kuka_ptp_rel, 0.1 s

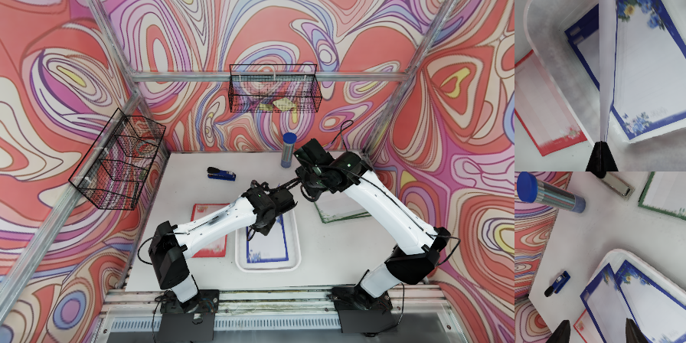R joints 42 93 109 -77 20 97, 311 -102 311, 58 6 -81, -70 -48 -53, 45. L joints -57 95 87 -77 -21 -24, 220 70 177, 33 12 -93, -48 -83 -28, 1. Camera -123 64 882, 64 0 -77, -1 -100 0

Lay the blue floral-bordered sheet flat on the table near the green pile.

R: GRIP(44.5)
L: PTP_REL {A1 -0.09, A2 0.25, A3 1.15, A4 0.49, A5 -1.53, A6 3.74}
L: GRIP(0.0)
